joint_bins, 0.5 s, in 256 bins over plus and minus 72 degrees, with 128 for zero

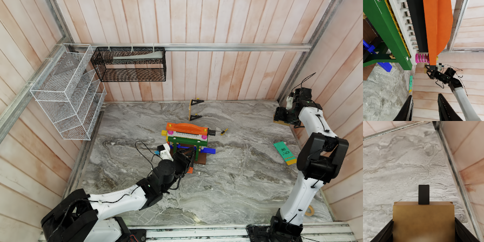R joints -18 118 102 -42 -1 0, 499 -464 129, 50 -14 -85, -30 -95 -2, 72. L joints -52 73 28 36 -14 -89, 276 21 193, 78 -60 -16, 10 -14 99, 33. Camera -123 71 887, 63 -2 -78, -2 -100 0

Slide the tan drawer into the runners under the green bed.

136 92 107 139 108 98 117 132 81 115 113 155 131 99
